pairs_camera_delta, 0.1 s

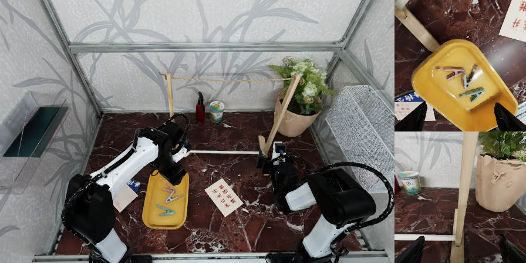R 314 88 927, 7 -65 76, 100 0 -9, 93. L -102 162 829, 7 58 81, 75 51 -43, 85. Camera 886, 0 -64 -77

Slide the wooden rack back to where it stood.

R: position x=-2 y=-7 z=-38 rotation rx=+4.6 ry=-1.8 rz=+2.7 grip=+1 | L: position x=-17 y=-1 z=-29 rotation rx=+0.0 ry=-0.1 rz=-0.1 grip=+8
